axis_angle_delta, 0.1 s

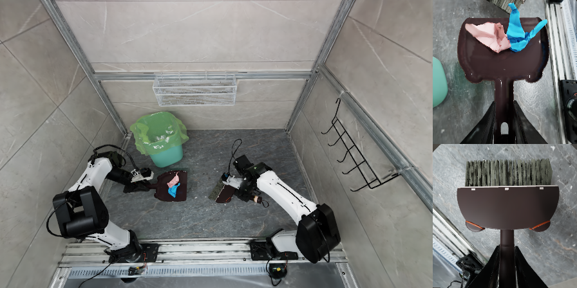R 216 -174 122, 9 14 -99, 85 -52 1, 22. L 254 275 139, 0 -60 -80, -100 -7 6, 29. Camera -121 -51 902, 64 -1 -77, -1 -100 0

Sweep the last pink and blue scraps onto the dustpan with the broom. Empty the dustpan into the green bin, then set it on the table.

right position: 1.5 -0.6 -0.9; rotation: 0.55 -0.36 -0.75 7.1; gripper: 0.0
left position: 1.3 -2.0 5.2; rotation: -0.78 -0.47 0.40 8.4; gripper: 0.0
